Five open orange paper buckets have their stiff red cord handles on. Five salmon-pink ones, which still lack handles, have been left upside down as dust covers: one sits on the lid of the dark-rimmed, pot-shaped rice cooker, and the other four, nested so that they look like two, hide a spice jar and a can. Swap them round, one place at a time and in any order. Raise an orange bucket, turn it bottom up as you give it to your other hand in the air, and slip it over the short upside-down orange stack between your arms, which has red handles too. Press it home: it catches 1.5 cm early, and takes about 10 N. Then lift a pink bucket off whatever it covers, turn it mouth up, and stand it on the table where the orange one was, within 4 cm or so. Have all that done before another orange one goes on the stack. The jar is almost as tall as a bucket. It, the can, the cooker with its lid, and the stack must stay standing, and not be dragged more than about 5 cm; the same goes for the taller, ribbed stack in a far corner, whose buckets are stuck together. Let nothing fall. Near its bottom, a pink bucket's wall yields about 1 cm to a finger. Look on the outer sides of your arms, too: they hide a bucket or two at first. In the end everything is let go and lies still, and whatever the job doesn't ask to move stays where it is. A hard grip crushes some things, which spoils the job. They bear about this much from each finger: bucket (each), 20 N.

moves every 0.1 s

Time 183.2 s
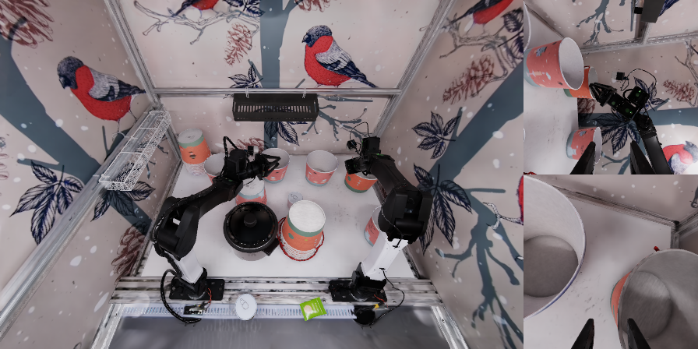C549 R607676414506578562597481515026 L518646391588508547511401496027

R517481497506504499500
R508482497505502500500
R505483497505501500500
R505483496504501500500
R505483496504501500500
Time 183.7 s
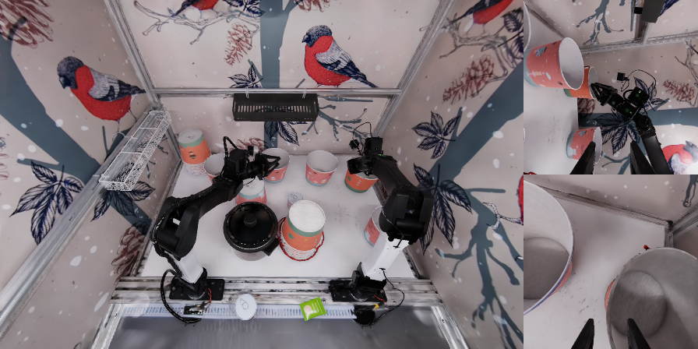C549 R609675414507577563597480513026 L518646391588508547511401496027

R505483496504501500500
R503485496504501500500
R502491498
R501498499
R500503500
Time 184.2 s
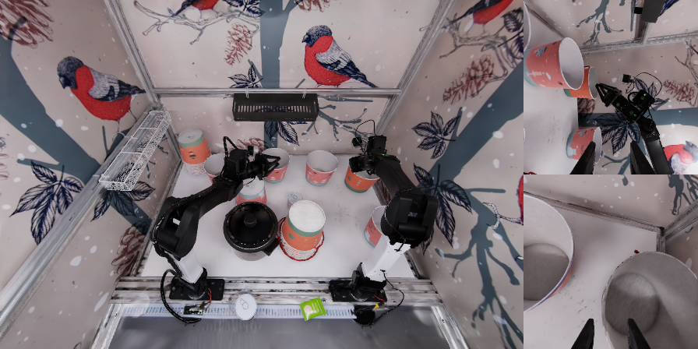C549 R609671414508575566597479512026 L518646391588508547511401496027

R500503500
R500503501
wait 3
R499502501
R500502501
R500502501
R500508503499500500509
R500513505499500500509
R500524508499501500505
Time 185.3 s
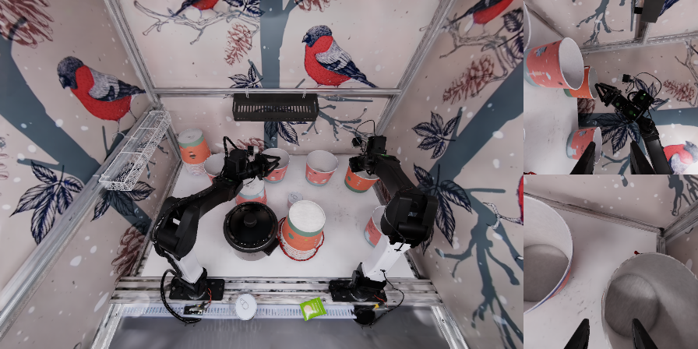C549 R610671414508574567597479512035 L518646391588508547511401496027

R501535510
R502537510
R504533510
R505523510
R505518510
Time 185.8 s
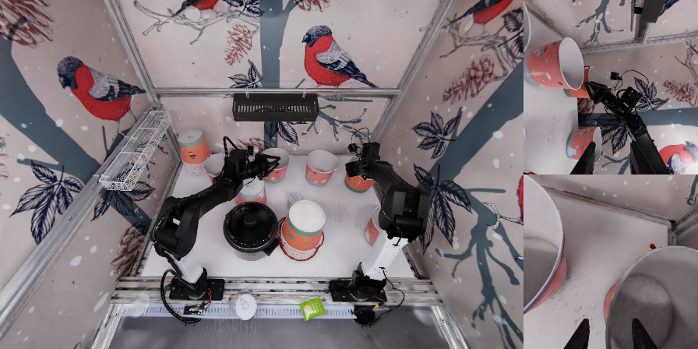C549 R610683417508575565597480512035 L518646391588508547511401496027

R504513507
R503510504
R501508501
R501507500
R501508500
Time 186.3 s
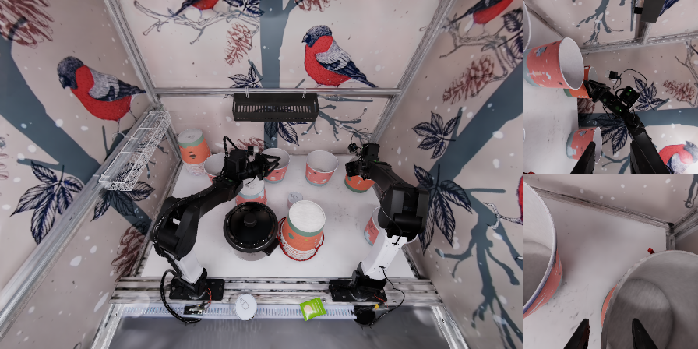C549 R611683419508574567597479512035 L518646391588508547511401496027

R500508499
R500508499
R500506499
R501503500
hold
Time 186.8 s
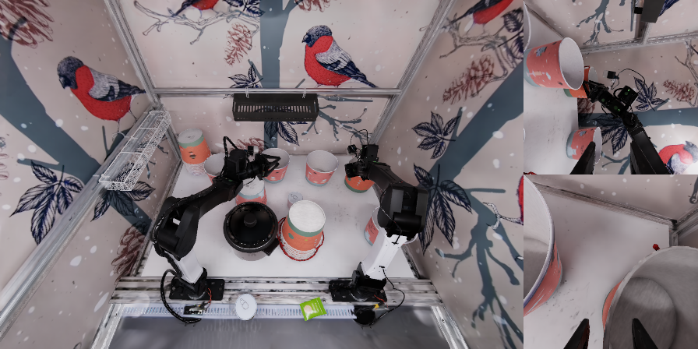C549 R611686418508575565597479512035 L518646391588508547511401496027

hold
hold
hold
R500499500500500500471
R501499500500500500471
R501499500500500500487
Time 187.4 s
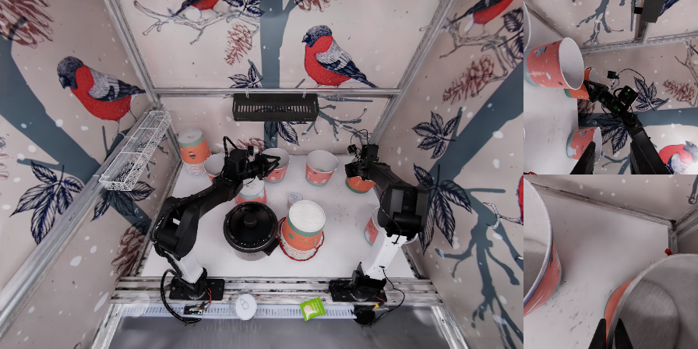C549 R611685419508575566597479512006 L518646391588508547511401496027

hold
hold
hold
R500500499500500500507
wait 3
R499494499 L501500500500500500520
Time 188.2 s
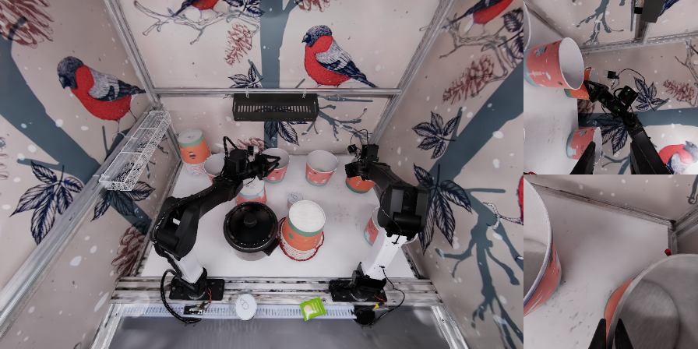C549 R611685419508575566597479512006 L518646391588508547511401496031

R499487499 L500500500500500500520
R498472497501500500500 L500500500500500500511
R496457495503500501500
R490435488509500502500
R484416480514499504500
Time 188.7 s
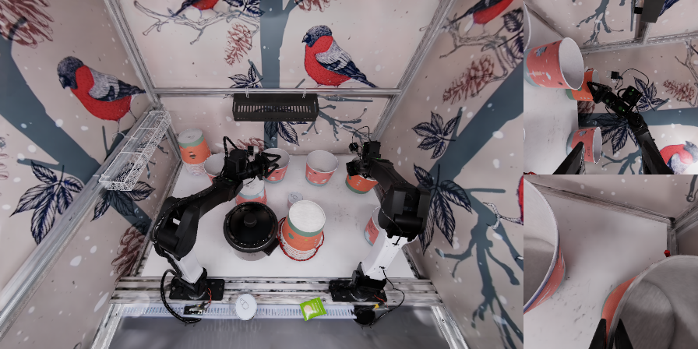C549 R610679416507576565598481511006 L518646391588508547511401496046

R478403470520499507500
R475402464523499510500
R466416460523497516500
R460430460522496521500
R451442464522494527500
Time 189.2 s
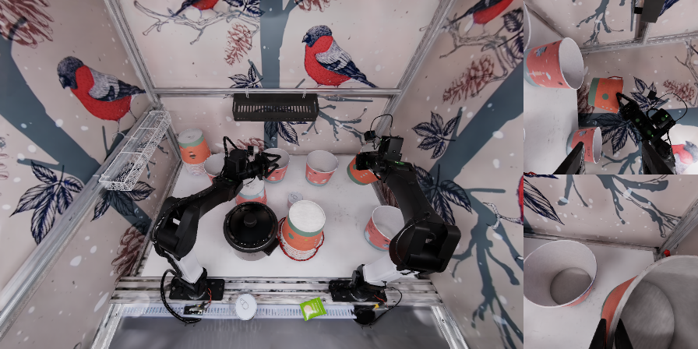C549 R602648401498558582600494506006 L518646391588508547511401496046

R444445468523492531500
R439445471524490533500
R439443473525489535500
R440443473525488536500
R441442472525487536500
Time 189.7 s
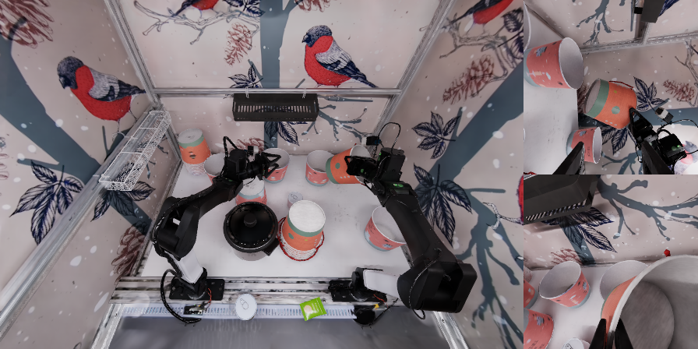C549 R581637389472533590593532518006 L518646391588508547511401496046

R443441471525487537500
R446440469525486537500
R450439467525486537500
R454437465524486537500
R461438464523486535500
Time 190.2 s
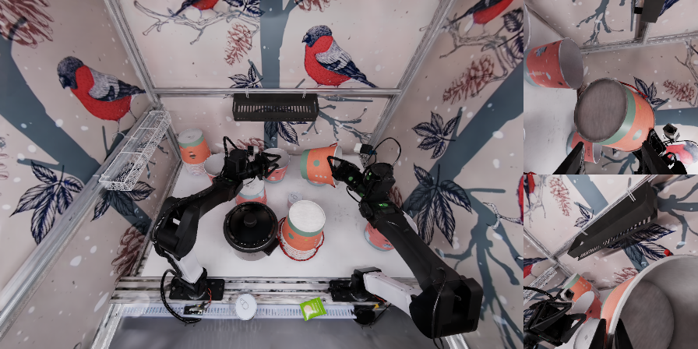C549 R560627379449500586567562540006 L518646391588508547511401496046

R468440465522488534500
R481447471519492527500
R489454475517495522500
R499461482514499515500
R502470486511500510500
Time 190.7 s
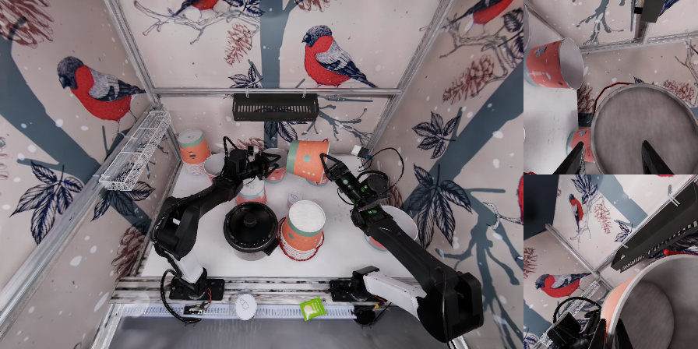C549 R551617373443476579545571554006 L518646391588508547511401496046

R503476489509501506500
R503481490508501504500
R502483490507501503500
R502484491507501503500
R502486491506501503500
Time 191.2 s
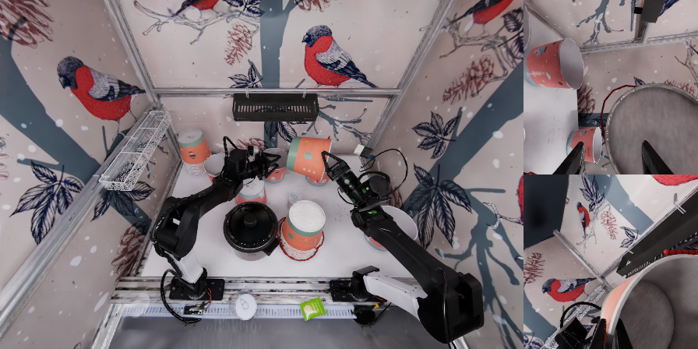C549 R552614371445470578543570557006 L518646391588508547511401496046

R502490494504501502500
R501495497
hold
R499502501
R499502501
